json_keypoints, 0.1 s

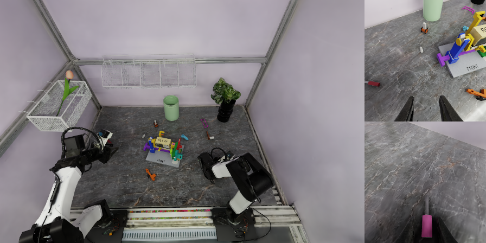R 269 -323 13, 52 -67 -53, -79 -61 -1, 30. L 286 286 183, 67 -41 -62, -53 -85 -1, 31. Camera -117 -55 878, 63 -1 -77, -2 -100 0
{"right": {"points": [205.8, -243.0, 76.4, 288.5, -307.6, 13.0, 248.8, -338.3, 12.4]}, "left": {"points": [205.5, 335.6, 256.6, 272.3, 264.1, 182.6, 299.5, 307.5, 182.9]}}

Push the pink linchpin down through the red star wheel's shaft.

{"right": {"points": [205.9, -243.0, 76.4, 288.7, -307.4, 13.0, 249.0, -338.3, 12.4]}, "left": {"points": [205.5, 335.7, 256.5, 272.0, 263.7, 182.6, 299.8, 307.9, 182.9]}}
